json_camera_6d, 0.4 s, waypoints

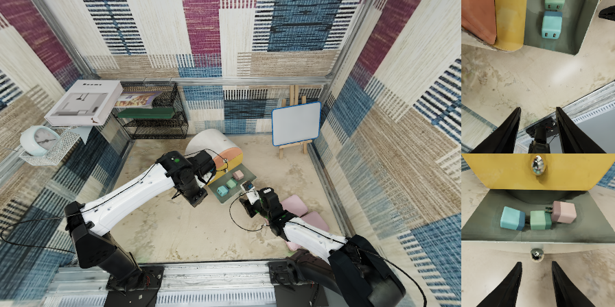R 67 202 769, -52 -13 84, 77 -50 39, 46. L -140 169 655, -2 54 84, 74 57 -35, 51. Camera 800, -1 -63 -78
{"right": {"position": [0.067, 0.202, 0.769], "rotation": [-0.368, -0.857, -0.361, 0.772, -0.498, 0.395], "gripper": 0.046}, "left": {"position": [-0.140, 0.169, 0.655], "rotation": [0.670, -0.619, 0.410, 0.742, 0.571, -0.351], "gripper": 0.051}}

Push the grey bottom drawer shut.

{"right": {"position": [0.012, 0.141, 0.806], "rotation": [-0.190, -0.768, -0.612, 0.778, -0.498, 0.384], "gripper": 0.046}, "left": {"position": [-0.141, 0.169, 0.655], "rotation": [0.670, -0.618, 0.411, 0.742, 0.571, -0.352], "gripper": 0.050}}
